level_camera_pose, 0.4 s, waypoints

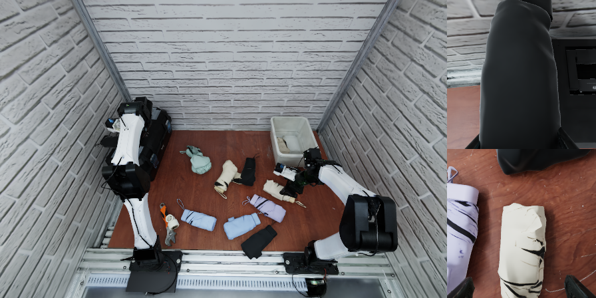R 280 764 392, -42 88 20, 44 1 90, 83. L -415 608 523, -60 80 10, 11 -5 99, 53. Camera 861, -1 78 62, 100 1 0
R570691348458588520544501590083 L396652381440580510511495599053

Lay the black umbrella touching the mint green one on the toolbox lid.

R569698348458589520544500590084 L396656381441581507511499599012
